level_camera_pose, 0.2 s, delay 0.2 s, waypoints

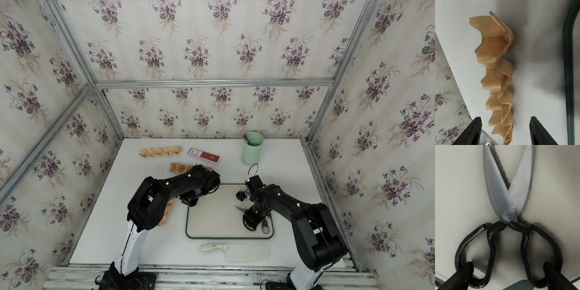R 149 889 370, -6 100 6, 71 0 71, 75. L -196 849 452, -65 74 17, 71 67 -22, 51. Camera 916, -1 74 67, 100 2 0
R537722343494600506571500571075 L451712363435574517571567478051

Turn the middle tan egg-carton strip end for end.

R537722343494600506570500571074 L450712365432570521567571479052
